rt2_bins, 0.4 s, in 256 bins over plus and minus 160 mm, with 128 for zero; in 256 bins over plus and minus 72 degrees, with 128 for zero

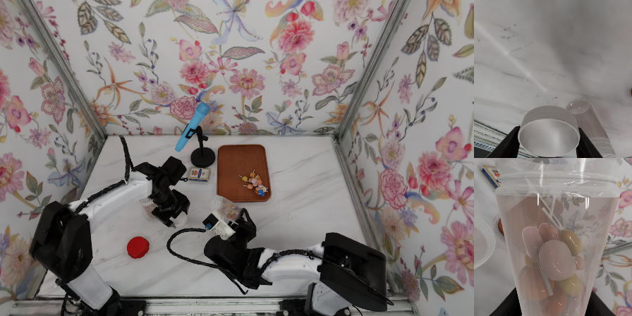R 248 -75 153, 97 -5 -24, 17 -58 79, 54. L 265 126 111, -2 -18 -98, 81 -58 9, 55. Camera -131 -63 894, 64 -1 -76, -1 -100 0

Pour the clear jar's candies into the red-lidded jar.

0 128 128 129 129 128 128 161 127 129 128 128 128 128 147
